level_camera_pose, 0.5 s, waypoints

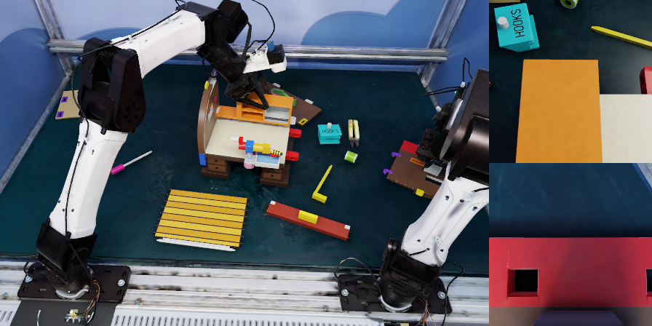R 464 643 599, 26 87 41, 85 0 -53, 40. L 47 531 688, 68 72 -13, -18 0 -98, 38. Camera 686, 0 74 68, 100 0 0
R616661400526587541585500447040 L512633422568572487482500402038

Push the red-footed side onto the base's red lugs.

R600651403526587543584501447000 L512633422568572488482500402000
